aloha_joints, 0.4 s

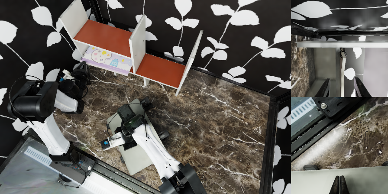R joints 61 130 103 -58 -35 -79, 150 136 61, -45 35 -82, 64 77 -2, 0. L joints 25 118 32 85 6 -89, 428 481 125, 94 33 0, 0 0 100, 38. Camera 134 -8 783, 36 16 -92, 41 -91 0
[0.435, 2.051, 0.562, 1.487, 0.100, -1.562, 0.40, 1.064, 2.274, 1.796, -1.011, -0.616, -1.384, 0.00]

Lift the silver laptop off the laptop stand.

[0.420, 2.057, 0.578, 1.474, 0.532, -1.554, 0.40, 1.064, 2.274, 1.796, -1.011, -0.616, -1.384, 0.00]
